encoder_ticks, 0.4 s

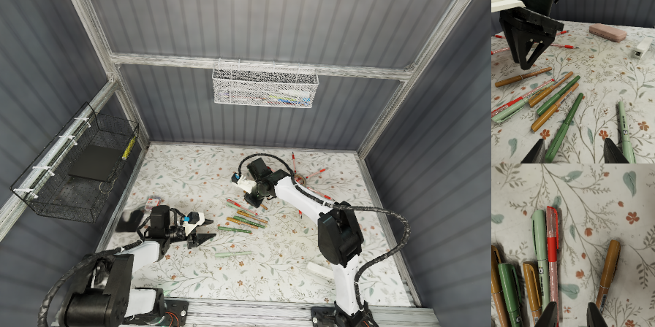R joints 35 123 101 -44 -7 -26, 400 13 75, 25 34 -91, 88 -47 6, 26. L joints 0 80 19 22 68 37, 252 150 97, 30 -92 -25, -95 -31 0, 50. Camera -69 31 871, 63 0 -77, 4 -100 2
2449,3445,3192,1550,1969,1757,26,2049,2953,2260,2296,2820,2468,50

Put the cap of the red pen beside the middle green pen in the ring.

2454,3494,3206,1500,1978,1738,26,2049,2953,2260,2296,2820,2468,50
